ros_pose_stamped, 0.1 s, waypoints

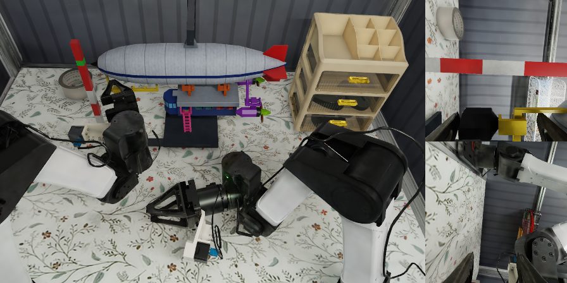R 170 75 106, -20 98 -8, -12 5 99, 45. L 418 171 178, 94 34 0, -1 4 100, 86. Camera -122 2 696, 63 -6 -78, -4 -100 5
right_pose: {position: {x: 0.1702, y: 0.0755, z: 0.1064}, orientation: {x: 0.112, y: -0.725, z: -0.678, w: 0.033}}
right_gripper: {position: 0.0452}
left_pose: {position: {x: 0.4179, y: 0.1710, z: 0.1782}, orientation: {x: 0.396, y: 0.588, z: 0.569, w: 0.417}}
left_gripper: {position: 0.0863}

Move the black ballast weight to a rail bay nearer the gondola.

right_pose: {position: {x: 0.1710, y: 0.0746, z: 0.1065}, orientation: {x: 0.108, y: -0.723, z: -0.681, w: 0.030}}
right_gripper: {position: 0.0448}
left_pose: {position: {x: 0.4190, y: 0.1678, z: 0.1738}, orientation: {x: 0.404, y: 0.588, z: 0.566, w: 0.414}}
left_gripper: {position: 0.0867}
